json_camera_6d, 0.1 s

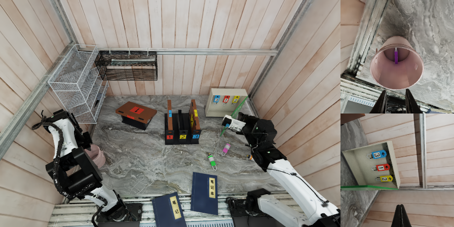R 340 4 765, -3 -65 76, 21 -75 -63, 0. L -407 178 770, -1 62 79, 86 -40 33, 25. Camera 878, 1 -62 -78
{"right": {"position": [0.340, 0.004, 0.765], "rotation": [-0.978, -0.142, -0.155, 0.208, -0.746, -0.633], "gripper": 0.000}, "left": {"position": [-0.407, 0.178, 0.770], "rotation": [-0.518, -0.677, 0.523, 0.855, -0.402, 0.327], "gripper": 0.025}}

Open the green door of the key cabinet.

{"right": {"position": [0.339, -0.004, 0.771], "rotation": [-0.892, -0.450, -0.034, 0.379, -0.705, -0.600], "gripper": 0.000}, "left": {"position": [-0.407, 0.178, 0.770], "rotation": [-0.518, -0.677, 0.523, 0.855, -0.402, 0.327], "gripper": 0.026}}
